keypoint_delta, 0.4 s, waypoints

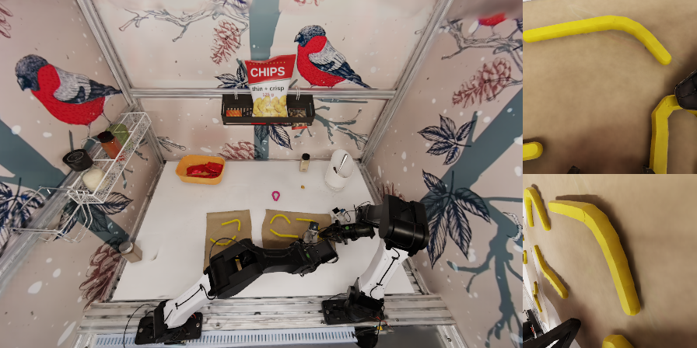R 276 838 411, -82 57 11, 56 82 -7, 0. L 208 842 375, 21 70 68, 96 -1 -29, 33. Camera 858, 1 74 67, 100 -2 0

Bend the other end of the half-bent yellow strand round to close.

R500500500 L500499501545499486457500513
